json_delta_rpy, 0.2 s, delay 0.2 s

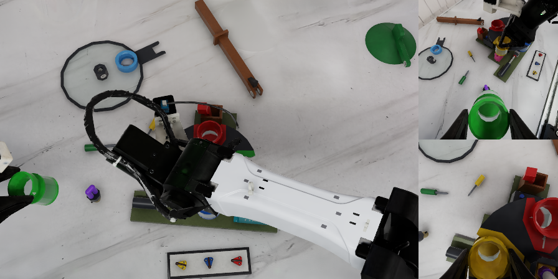R 272 64 120, 49 11 -86, 20 -98 -1, 44. L 198 282 222, 42 -66 -62, -85 -53 0, 44. Camera -10 16 853, 41 -1 -91, -1 -100 1

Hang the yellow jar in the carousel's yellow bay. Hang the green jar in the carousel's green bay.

{"right": {"grip": 0.65}, "left": {"grip": 0.00}}
